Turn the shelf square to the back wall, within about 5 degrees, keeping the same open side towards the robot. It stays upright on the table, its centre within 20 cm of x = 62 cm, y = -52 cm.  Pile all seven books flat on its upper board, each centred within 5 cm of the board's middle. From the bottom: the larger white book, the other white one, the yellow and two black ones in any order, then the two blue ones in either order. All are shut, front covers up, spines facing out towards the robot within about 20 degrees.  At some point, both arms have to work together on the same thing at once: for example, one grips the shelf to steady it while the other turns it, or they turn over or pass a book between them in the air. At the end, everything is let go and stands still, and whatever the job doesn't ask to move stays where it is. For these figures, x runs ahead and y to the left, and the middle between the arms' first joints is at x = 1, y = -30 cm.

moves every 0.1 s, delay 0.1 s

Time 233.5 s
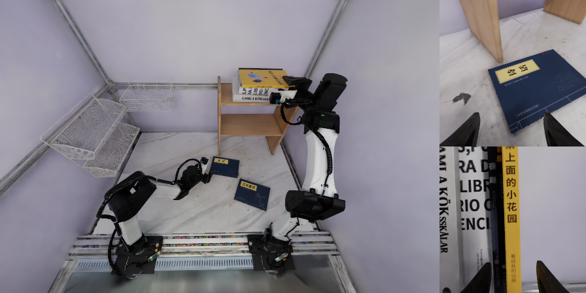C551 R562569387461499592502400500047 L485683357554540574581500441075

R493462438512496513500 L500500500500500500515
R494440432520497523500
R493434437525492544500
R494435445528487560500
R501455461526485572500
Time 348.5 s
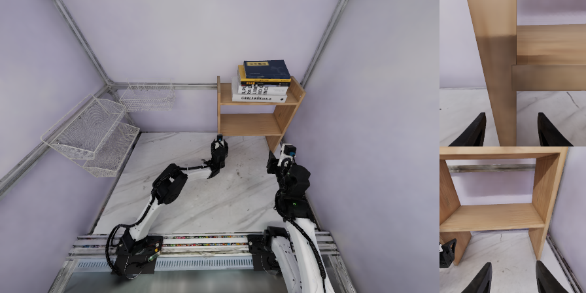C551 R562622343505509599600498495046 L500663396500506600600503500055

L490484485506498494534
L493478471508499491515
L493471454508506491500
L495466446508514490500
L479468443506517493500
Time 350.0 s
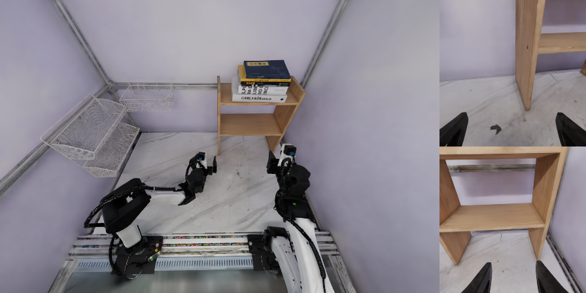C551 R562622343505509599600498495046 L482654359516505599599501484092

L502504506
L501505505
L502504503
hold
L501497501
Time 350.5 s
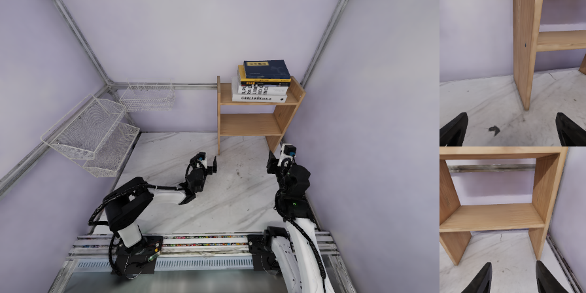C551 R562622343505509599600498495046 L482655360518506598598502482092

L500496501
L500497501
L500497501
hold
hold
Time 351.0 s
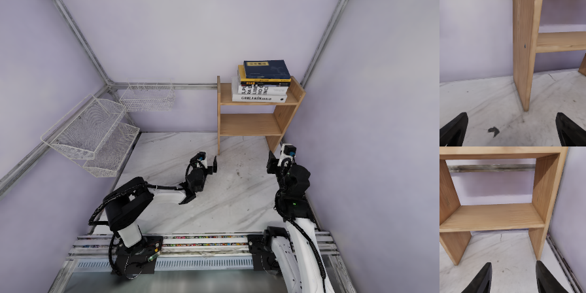C551 R562622343505509599600498495046 L483655360518505598598502482092

hold
hold
hold
hold
hold
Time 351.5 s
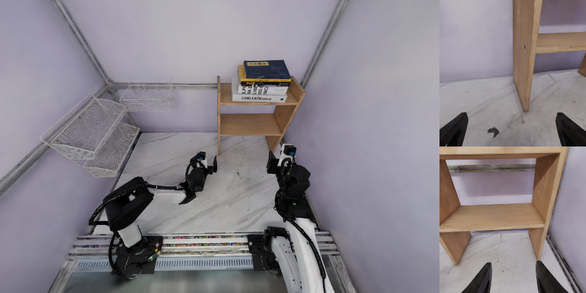C551 R562622343505509599600498495046 L483655360518505598598501482092

hold
hold
hold
hold
hold
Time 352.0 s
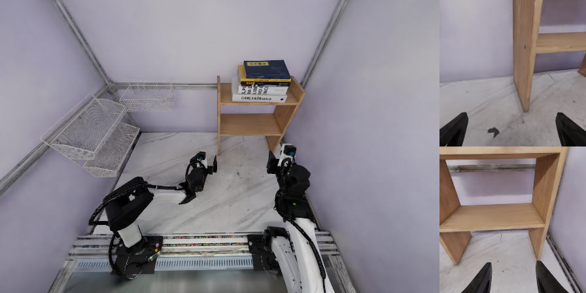C551 R562622343505509599600498495046 L483655360518505598598501482092

hold
hold
hold
hold
hold
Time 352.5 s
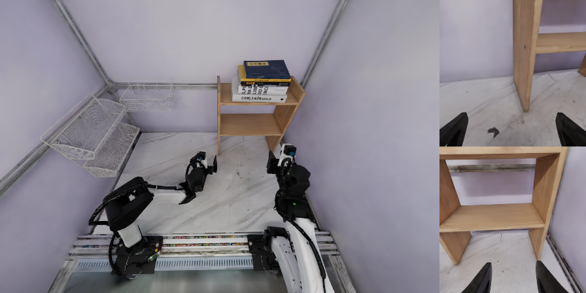C551 R562622343505509599600498495046 L483655360518505598598501482092

done
